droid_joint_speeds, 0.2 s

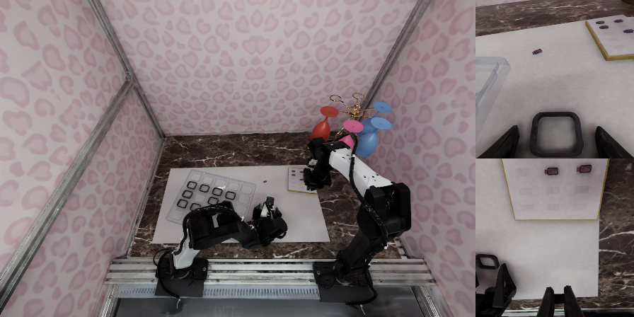R joints 12 100 82 -72 -5 20, 307 -220 120, -4 8 -100, -14 -99 -8, 12. L joints -71 119 47 28 -51 -34, 258 -44 16, 87 -18 -46, -21 -98 -3, 75. Camera -117 36 887, 60 6 -79, 4 -100 -5

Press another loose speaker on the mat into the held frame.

[0.00, 0.00, 0.00, 0.00, 0.00, 0.00, 1.00, 0.00, 0.00, 0.00, 0.00, -0.01, -0.01, 0.62]
